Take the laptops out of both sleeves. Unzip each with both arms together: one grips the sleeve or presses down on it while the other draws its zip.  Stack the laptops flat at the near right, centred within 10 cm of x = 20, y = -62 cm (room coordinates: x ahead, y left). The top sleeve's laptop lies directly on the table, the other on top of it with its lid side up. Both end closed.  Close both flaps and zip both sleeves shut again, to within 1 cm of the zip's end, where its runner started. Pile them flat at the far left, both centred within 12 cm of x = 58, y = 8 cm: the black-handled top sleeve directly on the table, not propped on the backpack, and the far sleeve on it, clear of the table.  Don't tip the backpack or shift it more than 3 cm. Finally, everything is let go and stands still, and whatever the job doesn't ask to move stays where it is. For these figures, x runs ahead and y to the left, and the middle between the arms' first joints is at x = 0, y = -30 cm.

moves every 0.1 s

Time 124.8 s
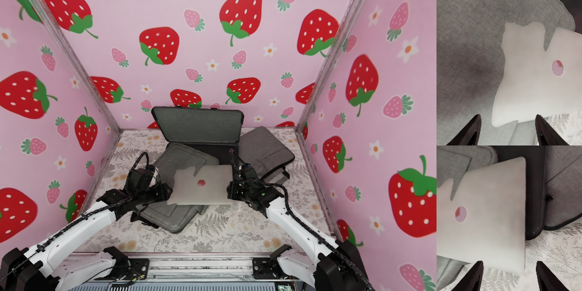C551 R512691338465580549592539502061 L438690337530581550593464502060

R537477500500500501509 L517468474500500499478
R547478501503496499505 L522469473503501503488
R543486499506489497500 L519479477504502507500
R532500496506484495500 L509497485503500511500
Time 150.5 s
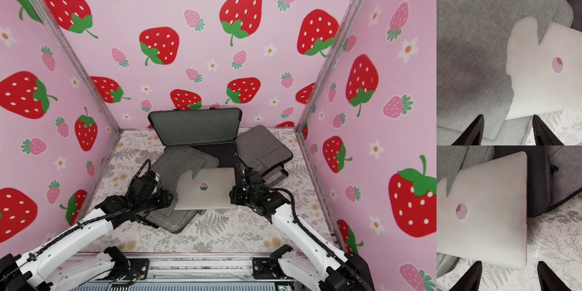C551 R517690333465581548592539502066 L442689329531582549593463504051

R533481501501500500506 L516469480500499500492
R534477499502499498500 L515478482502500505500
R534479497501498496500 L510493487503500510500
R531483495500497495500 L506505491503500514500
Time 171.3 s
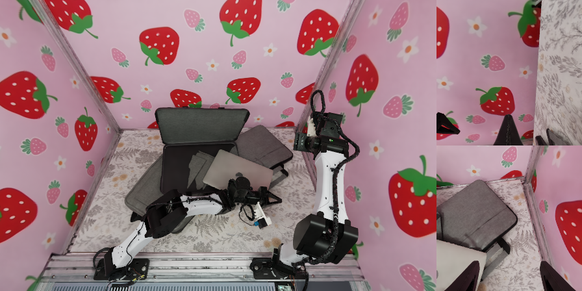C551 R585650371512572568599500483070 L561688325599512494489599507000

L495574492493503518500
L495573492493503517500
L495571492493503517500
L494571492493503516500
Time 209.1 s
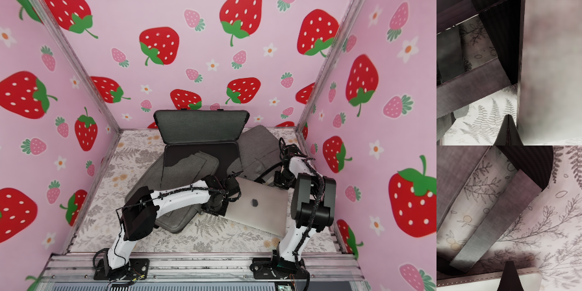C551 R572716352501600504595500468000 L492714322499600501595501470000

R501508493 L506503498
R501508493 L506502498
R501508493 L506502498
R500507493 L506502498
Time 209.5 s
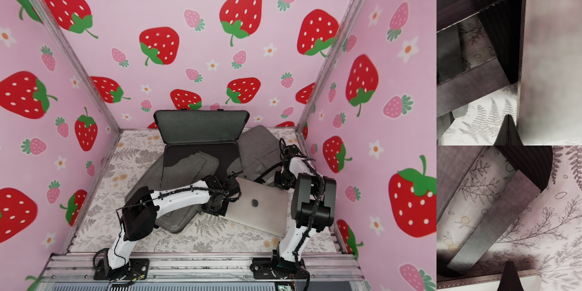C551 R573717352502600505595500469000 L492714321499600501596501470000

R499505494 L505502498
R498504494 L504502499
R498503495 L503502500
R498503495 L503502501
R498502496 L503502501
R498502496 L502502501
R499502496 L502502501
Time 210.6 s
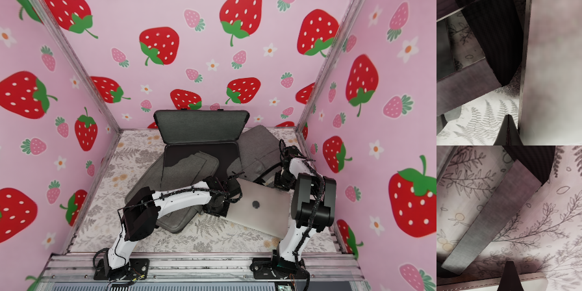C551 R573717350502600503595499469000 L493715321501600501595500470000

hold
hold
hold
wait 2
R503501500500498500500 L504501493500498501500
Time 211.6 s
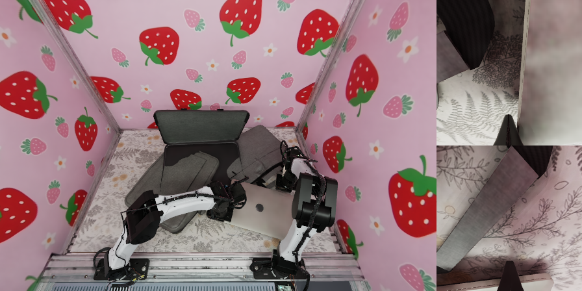C551 R574718348501600501597499474000 L498715315501600501597499475000

R509500500502491499500 L515506479499491501500
R510499501502491499500 L514506479499490501500
R510498502503491499500 L513507478498490501500
R511497503503491499500 L514507479498490501500
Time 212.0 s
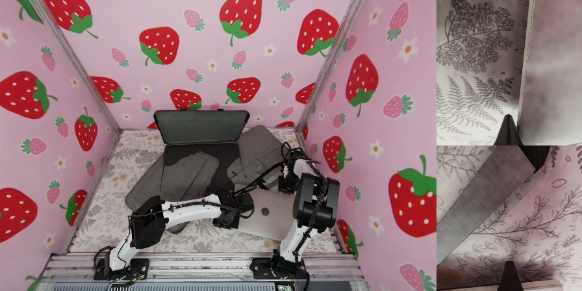C551 R577718347501600500598499482000 L505717308502600501598498482000

R510498503503491499500 L514507479498490501500
R510497503503491499500 L513508479498489501500
R510497502504491499500 L512507479498489502500
R508497504504493499500 L506505486499492502500
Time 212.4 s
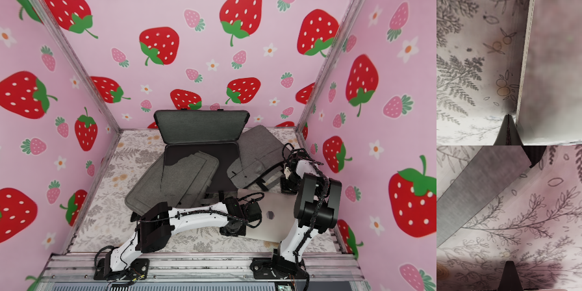C551 R579719345500600499599500490000 L511719302503600501599497489000

R507497504504494499500 L505504488499492502500
R507496506505494498500 L502503490499492503500
R508496506505495498500 L504503490499493503500
R507495507505496498500 L501503492499495503500
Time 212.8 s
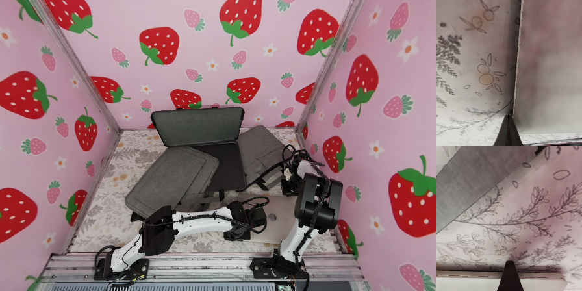C551 R580719344500600498600500495000 L515719298503600500600497494000

R508494509506496498500 L499503493499495503500
R507494508506497498500 L499502495500495503500
R508494508506497498500 L500502495500495503500
R508494508505497498500 L500503493500496503500
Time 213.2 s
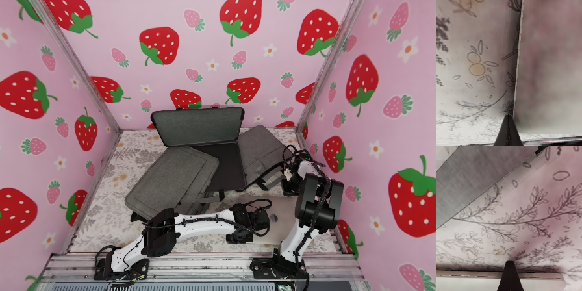C551 R580719344499600498600501498000 L516719296503600500600497498000

R508494507505497497500 L500503493500496502500
R508494507505497497500 L499503495500496502500
R507494507505498497500 L498503498500497503500
R507494507505499497500 L497503500500497503500
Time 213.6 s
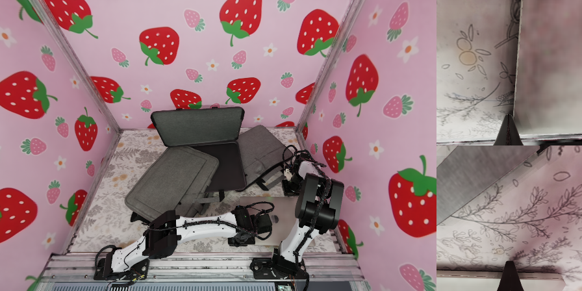C551 R581719344499600498600501500000 L518719294503600500600497500000

R507494507505499497500 L495503501500498503500
R506494507505500497500 L494502501
R506494508505500497500 L494502501
R506494507505500498500 L494502501
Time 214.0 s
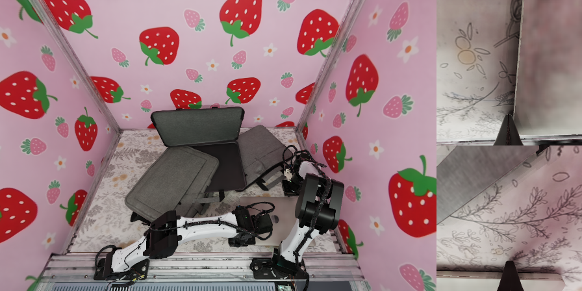C551 R581719344500600498600500501000 L518720294503600500600497501000

R505494507505500498500 L495502502
R504495507504500498500 L496502502
R502497505503500499500 L496502501
R501499503 L496502501
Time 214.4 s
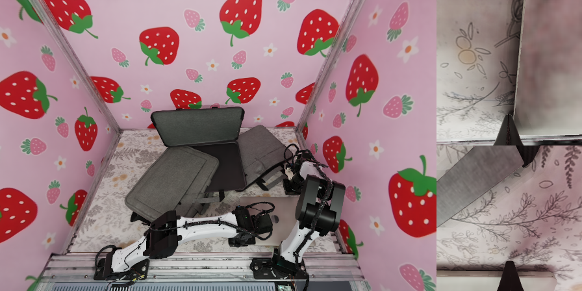C551 R582718345501600502600499500000 L518720294503600500600497501000

L496502502
L496502501
L496502501
L497501500
L497501501
L497501500
L497501500
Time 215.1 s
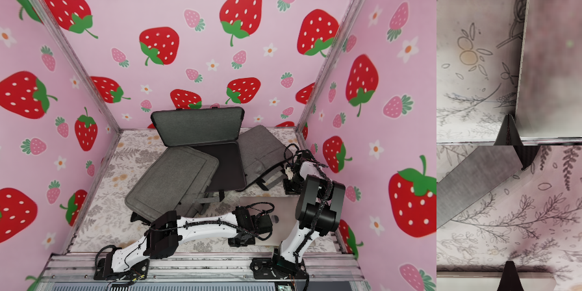C551 R582718345501600503600499500000 L518720294502600500600498501000

hold
hold
hold
hold
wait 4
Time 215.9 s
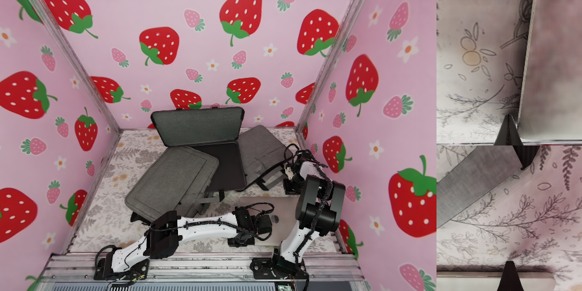C551 R582718345501600503600499500000 L517720294501600500600499501000

R500484506500499499540 L493486503500501499540
R500469512500498499540 L485474504500501499540
R499456518505492496540 L472463507503509498540
R498451520508486493531 L465453512506516495521
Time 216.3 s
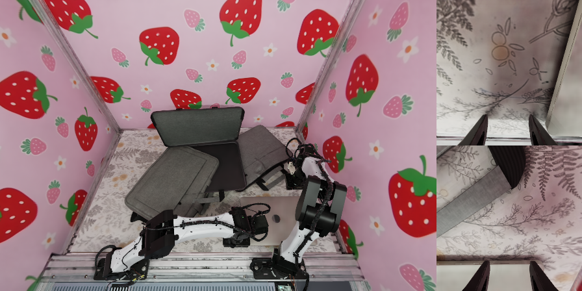C551 R584709350503600507600497503054 L509718293496600499600504498051

R493453515508481492523 L462444516509522492514
R491455516508478491508 L466441519510525489500
R492460516508479491500 L470449519510525489500
R492464516508480491500 L471460517510524490500
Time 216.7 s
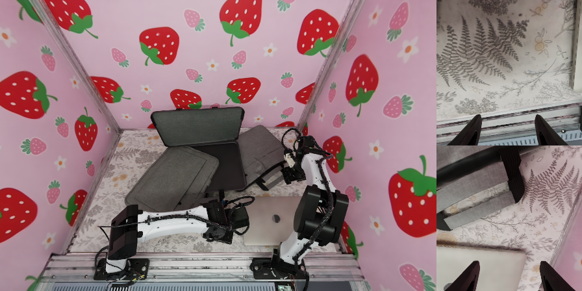C551 R581695354509598518597487521069 L494704296501600506597500477059

R493469515507483492500 L476469515509521492500
R492470516507484492500 L475471514509520492500
R491469516508484492500 L475471515509520492500
R490470516508484492500 L473471514509520492500
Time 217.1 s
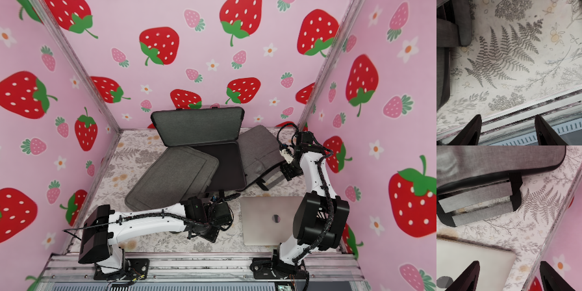C551 R579687357512596526591479535069 L482698299505599511591500460060

R490469516509484492500 L472471514509520491500
R489468518509484492500 L470473514509520492500
R488469518509484492500 L469475513508520492500
R487468519510484492500 L469478513509520492500
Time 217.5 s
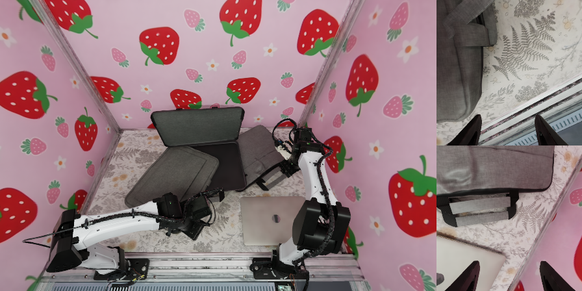C551 R575679360514593535583470547069 L469692302510598515584499445060

R486469518510484492500 L468480512509520492500
R485468519511485493500 L468482511508520493500
R484468521512485492500 L469484511508520492500
R483467522512484492500 L468486510508521492500
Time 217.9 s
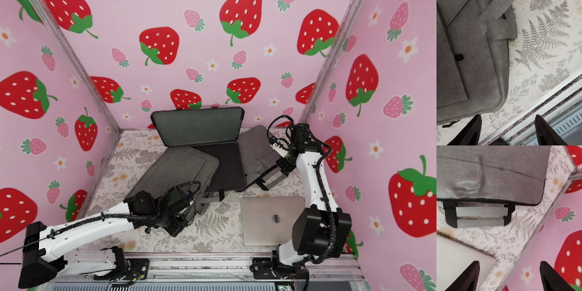C551 R571672363514589543573461557069 L455689305515597519575501433060

R483467522512484492500 L467489508507521493500
R479464524514482492500 L483489505506517493500
R475461524516480491500 L498490502504513494500
R470459525517479490500 L508493500502510495500
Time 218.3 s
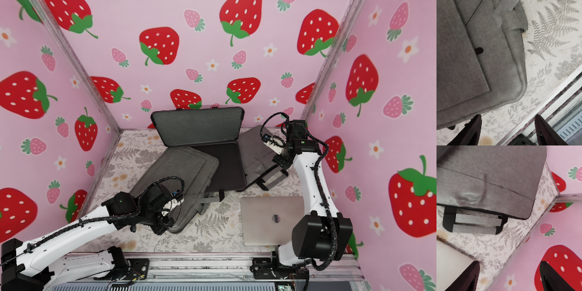C551 R565665366511584553558451565069 L447688307520596521566503425060

R467458526518478490500 L509494500501507495500
R465459526518478490500 L508494501501505495500
R464461525518478490500 L508494501501503495500
R462462524518477490500 L507494502502502495500
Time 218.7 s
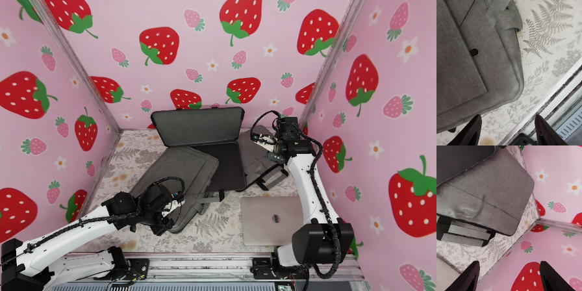C551 R554657371506576564537438570069 L447688306521596519563502422060

R460461523519477490500 L506494503502501496500
R457462522519477490500 L505495503502500496500
R454463521520477491500 L503496502501500497500
R451465520520477492500 L502497502
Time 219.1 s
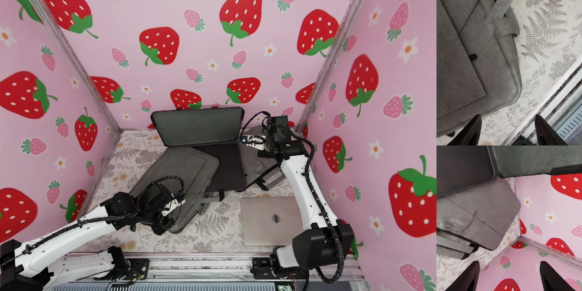C551 R542651374497567574514427567069 L449687307524595520562500422060

R450468519519477492500 L501498501
R463476515515483495500
R464480513514484495500
R465484512513485496500
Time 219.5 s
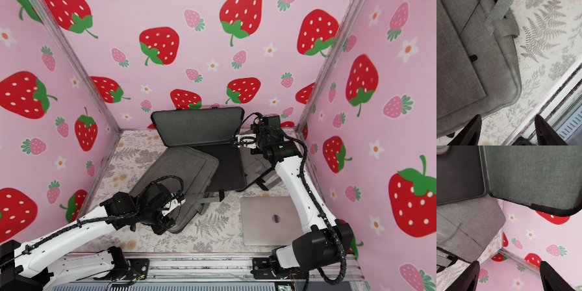C551 R533646377489560579498420560069 L449687307525595520562500422060

R461486511512485496500
R464489510511486497500
R470491510510489498500
R474495510508490498500
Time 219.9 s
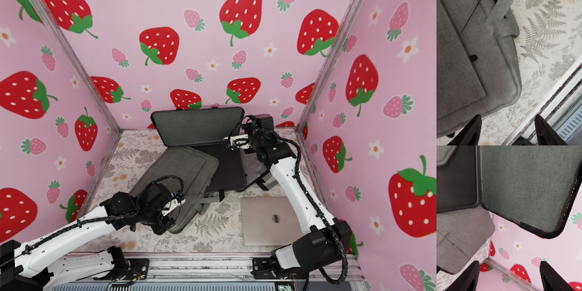C551 R524643378481554582486416552069 L449687307525595520562500422060

R476496509507492499500
R478496509506493499500
R479498508505493500500
R480500509505494500500
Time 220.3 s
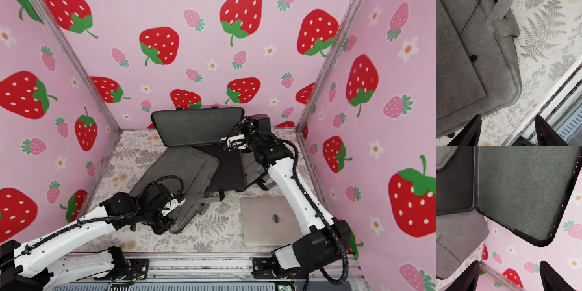C551 R520642378478551583481414547069 L449686307525595520562500422060

R480501509504494500500
R480502509504494500500
R484502509503495501500
R486503509503496501500
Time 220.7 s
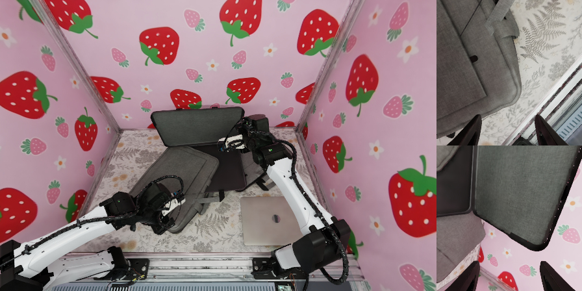C551 R518641378476549584478413545069 L449686307525595520562500422060

R488504508502497501500
R488504508501497502500
R488504508501498502500
R488503508501498502500
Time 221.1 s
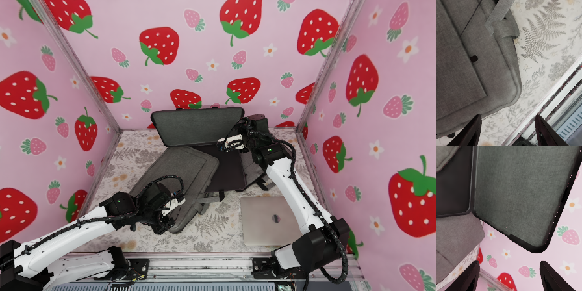C551 R517642379475549583477413544069 L449686307525595520562500422060

R490503507
R494500504
R498498502
R499498501
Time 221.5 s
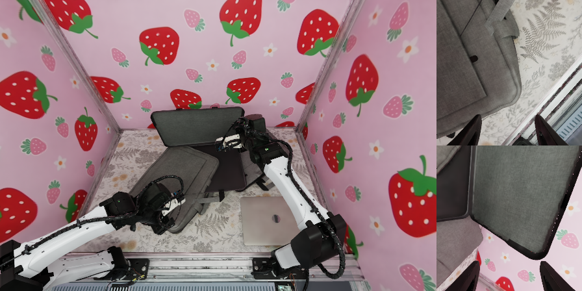C551 R515642380473548584478413543069 L449686307525595520562500422060

hold
hold
hold
R499495513501500500500
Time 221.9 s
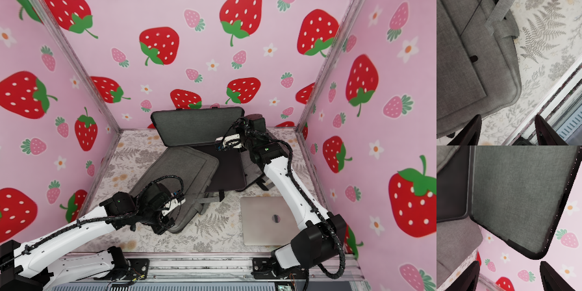C551 R515642380473548584478412543069 L449686307525595520562500422060

R497489527
R497484534502499500500
R498481537503499500500
R501484536503499500500
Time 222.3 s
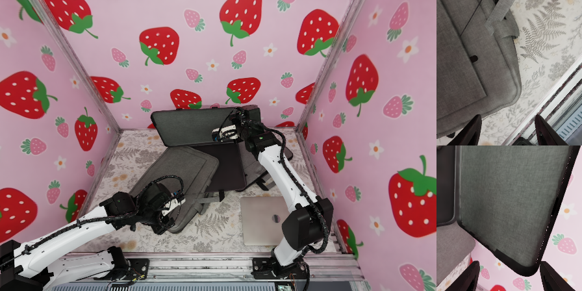C551 R511639392471546584479411541069 L449686307525595520562500422060

R502487534
R501494535
R501497533
R502498526
